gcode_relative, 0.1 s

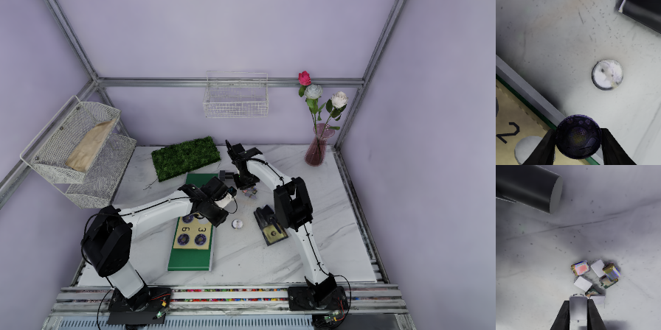R 431 -56 64, 16 5 -99, 34 -94 1, 15. L 275 48 86, 21 -21 -96, -72 -70 -1, 43. Camera -126 -59 897, 63 -1 -77, -1 -100 0

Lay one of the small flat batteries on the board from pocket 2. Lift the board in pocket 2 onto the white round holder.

T1 G91 G1 X0.0 Y0.0 Z0.0 A0.0 B0.0 C0.0 S10.2
T2 G91 G1 X-0.5 Y-11.0 Z-6.2 A0.2 B0.1 C-1.9 S37.0
